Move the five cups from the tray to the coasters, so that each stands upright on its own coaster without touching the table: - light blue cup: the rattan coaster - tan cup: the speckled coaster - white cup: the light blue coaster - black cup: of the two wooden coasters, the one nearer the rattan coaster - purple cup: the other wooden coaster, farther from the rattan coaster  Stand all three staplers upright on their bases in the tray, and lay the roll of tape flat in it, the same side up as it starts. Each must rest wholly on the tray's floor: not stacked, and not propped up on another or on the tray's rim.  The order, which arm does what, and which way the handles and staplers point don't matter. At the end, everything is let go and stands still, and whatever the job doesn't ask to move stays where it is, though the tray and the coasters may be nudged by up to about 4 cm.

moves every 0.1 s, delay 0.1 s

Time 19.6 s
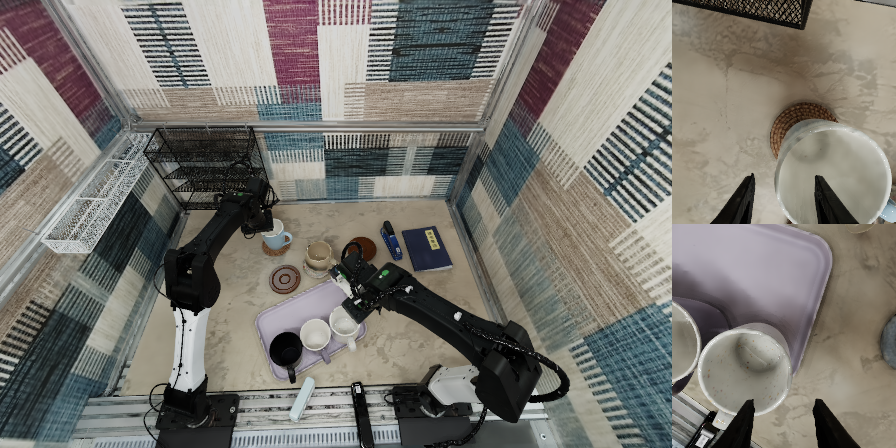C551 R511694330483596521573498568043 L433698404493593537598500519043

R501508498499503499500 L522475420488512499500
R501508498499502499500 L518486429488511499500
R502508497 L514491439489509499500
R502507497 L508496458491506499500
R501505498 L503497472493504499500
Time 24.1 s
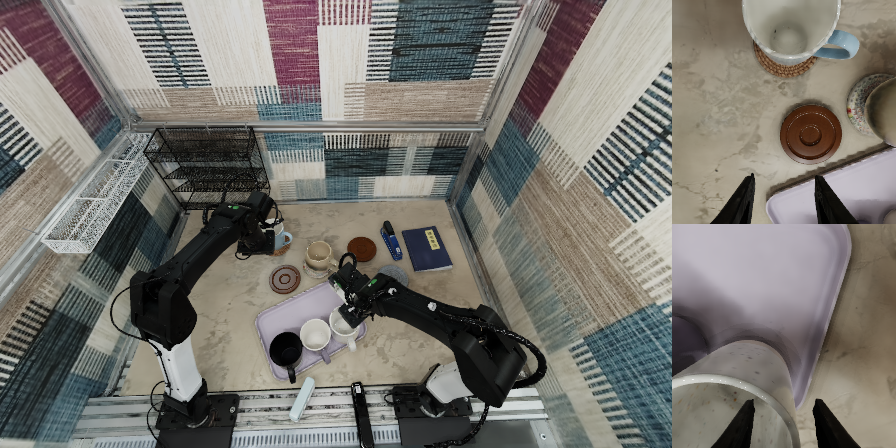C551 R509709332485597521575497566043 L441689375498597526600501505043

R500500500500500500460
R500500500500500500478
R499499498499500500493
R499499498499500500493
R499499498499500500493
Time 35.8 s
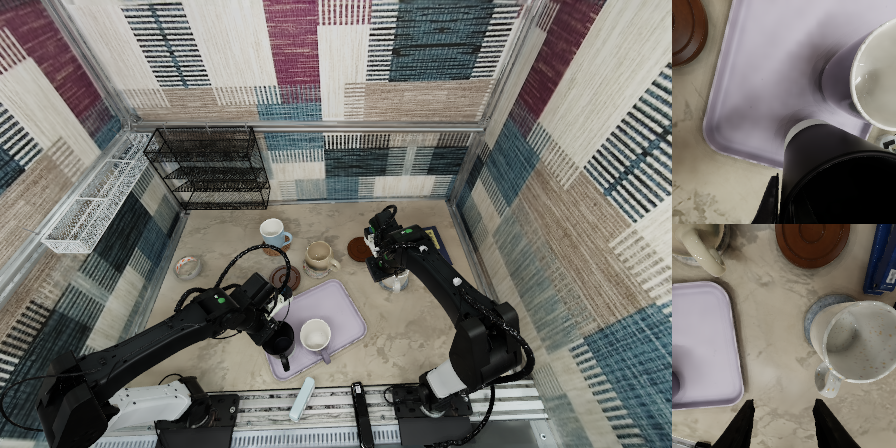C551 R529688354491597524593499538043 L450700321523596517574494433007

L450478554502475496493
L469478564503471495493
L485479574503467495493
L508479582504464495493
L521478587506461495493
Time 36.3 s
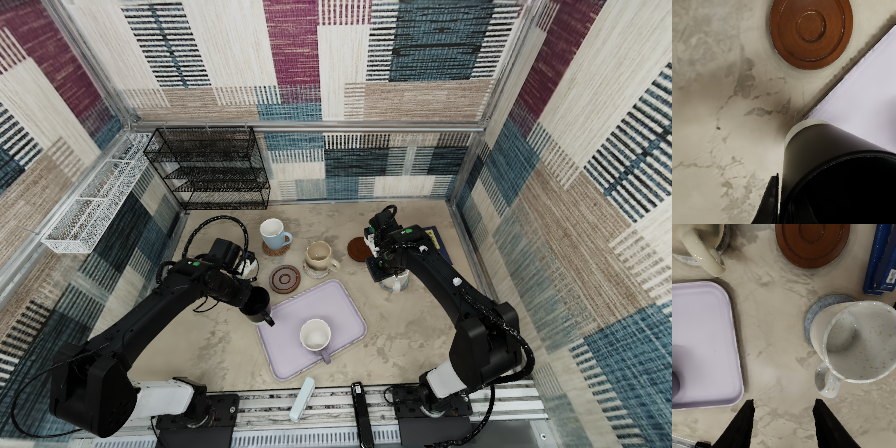C551 R529688354491597524593499538043 L431697343512597521595495469007

L530481588509467494493
L536485584511475493493
L530496565511484494493
L523504548510490495493
L514508526507495496493
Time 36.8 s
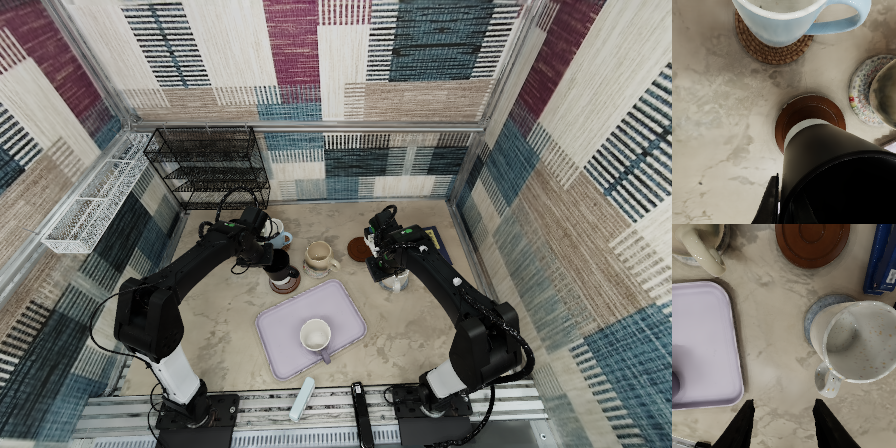C551 R529688354491597524593499538043 L441698371507596528600493500007

L510507515504498496493
L504508504501500498493
L500513495496501501493
L500509497497501501493
L501503501
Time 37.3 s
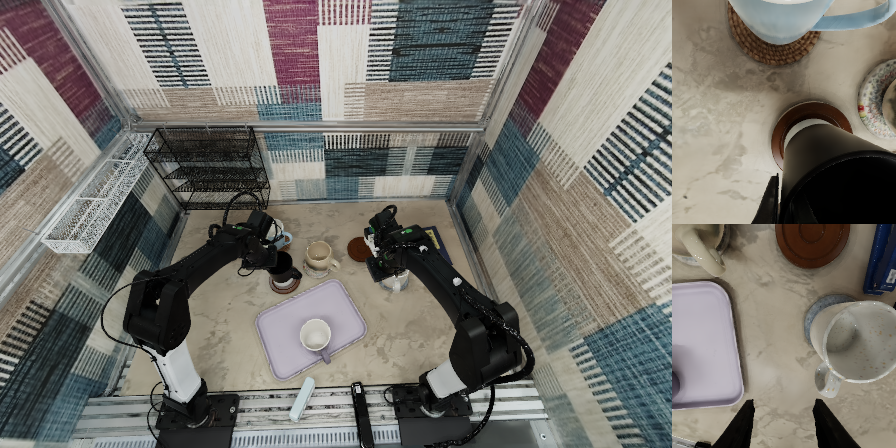C551 R529688354491597524593499538043 L442705372505597525600494503007

L502497504
L503496504
L503496504
L502496504
L502496504
L502497504
L502497504
L502497504
L502497504
L502497503
L502497503
L501498502
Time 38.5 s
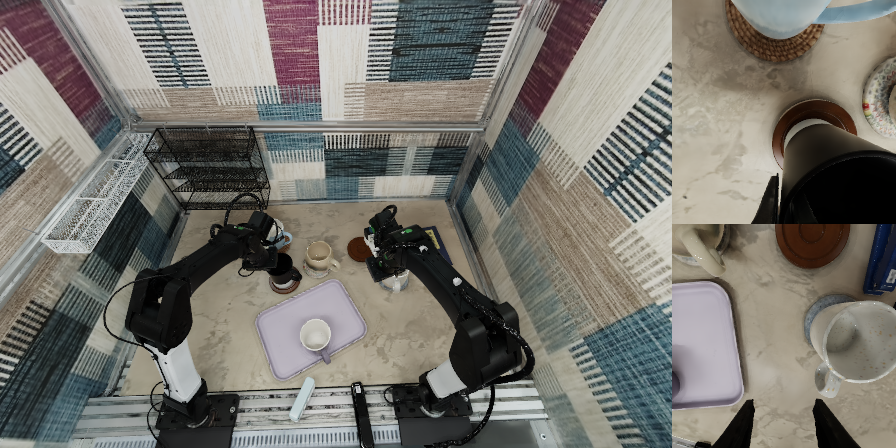C551 R529688354491597524593499538043 L442706372505597525600494502007

L501498502
hold
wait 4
R489502490500498500500 L501501500500500500537
R478505481500496500500 L501502500500500500537
R460509465500492500500 L499503499499500501526
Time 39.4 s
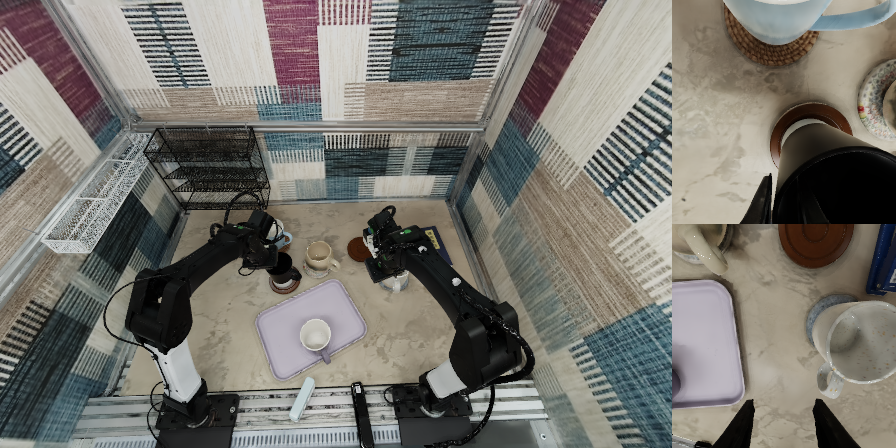C551 R527689353491597523592499540043 L442704373507596527600493502030

R451508457502490501500 L497507493497499502500
R444507452503489501500 L495496487496499503500
R443508452504489502500 L494484484496499503500
R446508457504491502500 L488474481496500503500
R449509460504493502500 L483467479496501503500
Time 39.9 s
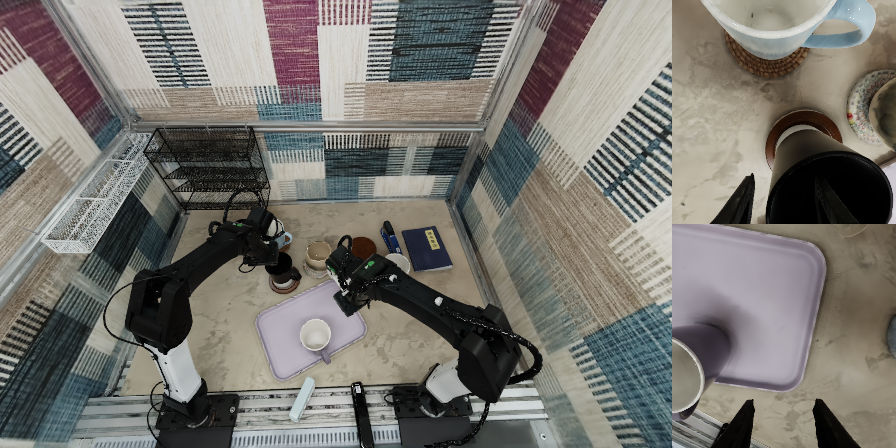C551 R505695332487597518579499562043 L443701375508595529600491501043

R460506472503497501500 L463469480496511505500
R469508481502500500500 L445474484496521508500
R484506494502504500500 L436486486495526510500
R492500503502505501500 L442494486494528511500
R496496507503505501500 L469500483494523508500
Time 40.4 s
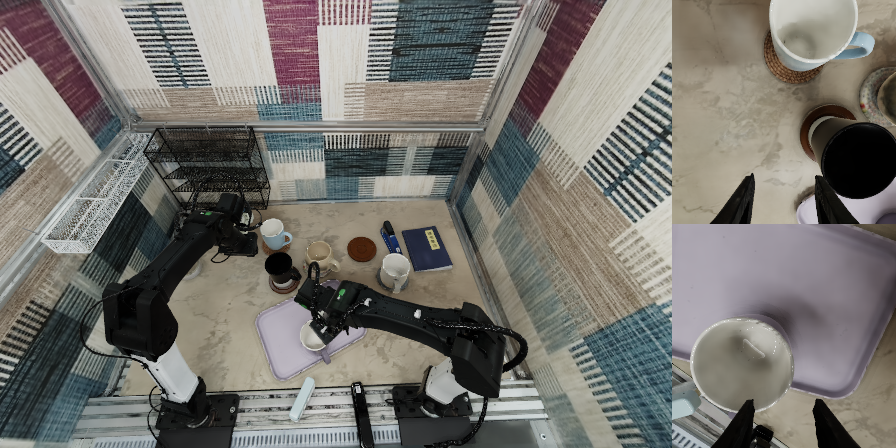C551 R491699319485597518572498569043 L427688376508595531599496488043

R498497507502504501500 L489503482494517505500
R498497506502504501500 L500505482494511503500
R498497506502503501500 L500504484494506502500
R498497505502503500500 L499504485495503501500
R498497504 L499504485495502501500
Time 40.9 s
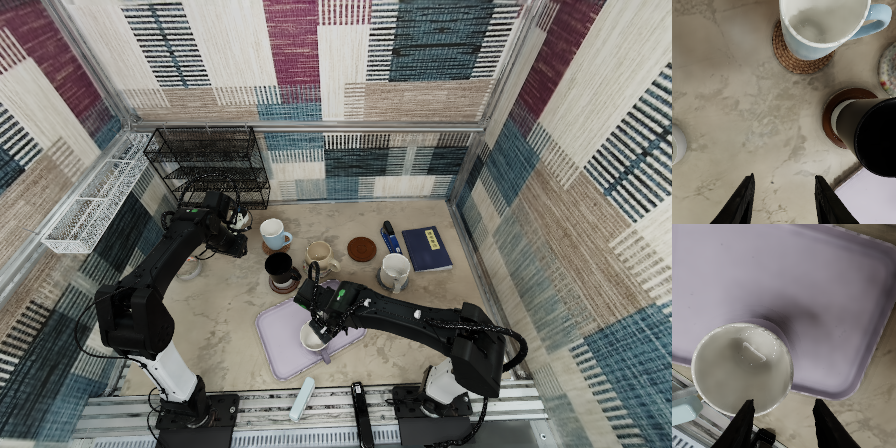C551 R491699319485597519574498567043 L422687375508595529596500473043

R498498503 L499503487496501501500
L499504489496501501500
L500505492497500500500
L500505495
L500504498
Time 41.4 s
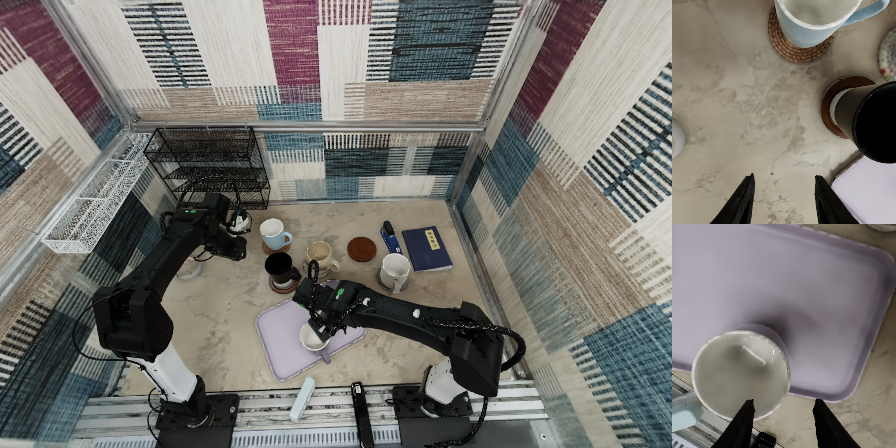C551 R490698321485597521575497566043 L422688372508596525596500471043

hold
hold
hold
R499512502
R497523504499499500500
R496533506
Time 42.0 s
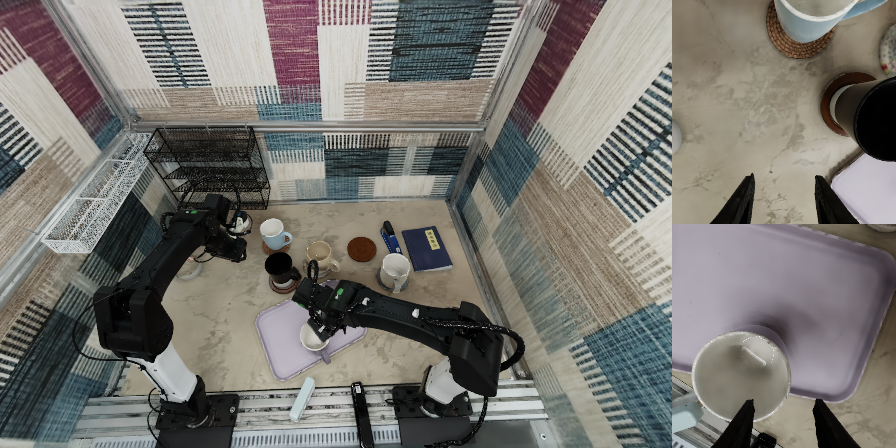C551 R490699321485597521575497566043 L422689371508597524596499471043

R497538506
R496530505
R496520506
R496512504500498503500
R499509502
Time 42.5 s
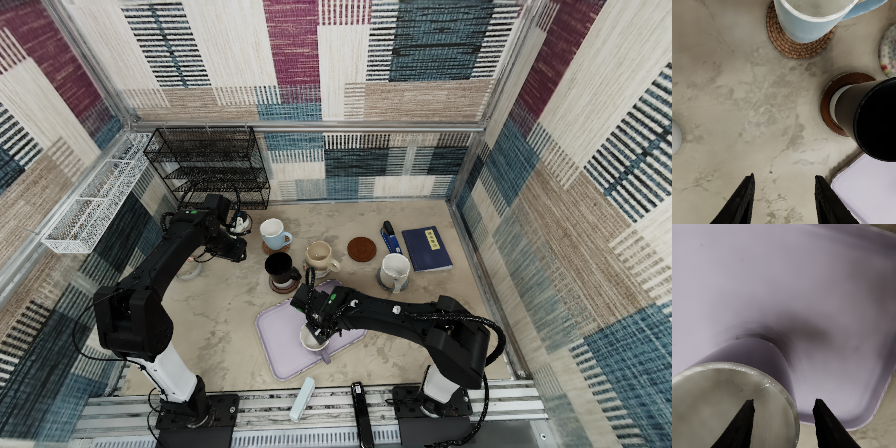C551 R488709323486597521575497566043 L422688371508597524596499471043

R502508500
R503508499
R504508498
R503506498
R501504498
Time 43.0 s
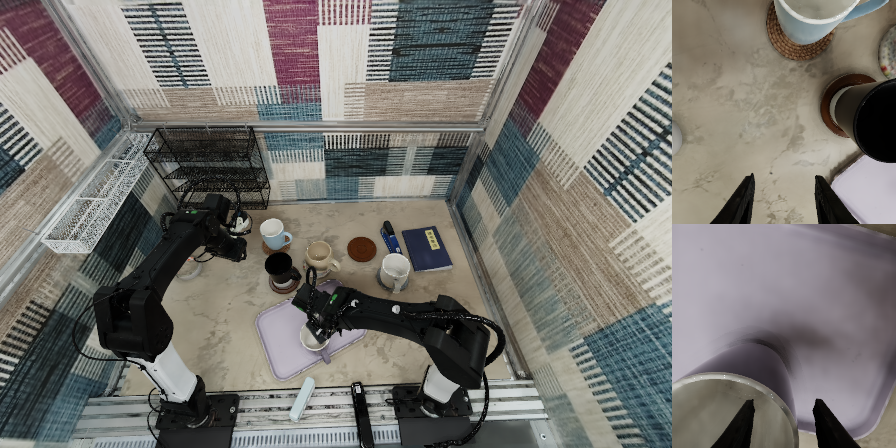C551 R488710323484597521575498566043 L422688372508596525596499471043

hold
hold
hold
hold
hold
R501500500500501499460
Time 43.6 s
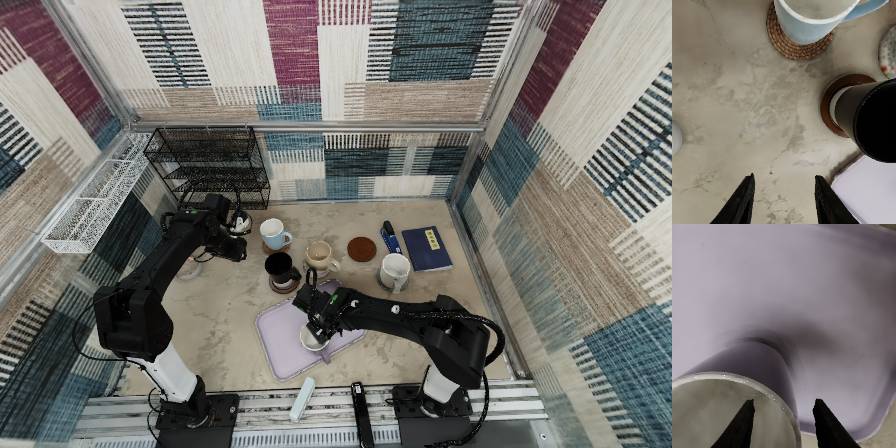C551 R488711323484597520574499567043 L422688372508596525596499471043

R501500500500501499460
R501500500500501499478
R500499499500500500494
R500499499500500500494
R500499499500500500494
